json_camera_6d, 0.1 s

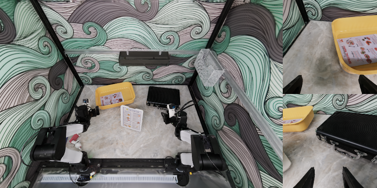R 182 144 895, -41 -38 83, 91 -21 35, 47. L -400 113 927, -16 -36 92, 98 -12 13, 91. Camera 888, 0 -64 -76
{"right": {"position": [0.182, 0.144, 0.895], "rotation": [-0.042, -0.900, -0.433, 0.913, -0.211, 0.349], "gripper": 0.047}, "left": {"position": [-0.400, 0.113, 0.927], "rotation": [-0.066, -0.925, -0.375, 0.985, -0.122, 0.126], "gripper": 0.091}}

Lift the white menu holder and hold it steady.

{"right": {"position": [0.106, 0.170, 0.849], "rotation": [-0.089, -0.890, -0.446, 0.621, -0.400, 0.674], "gripper": 0.046}, "left": {"position": [-0.400, 0.113, 0.927], "rotation": [-0.066, -0.925, -0.375, 0.985, -0.122, 0.126], "gripper": 0.091}}
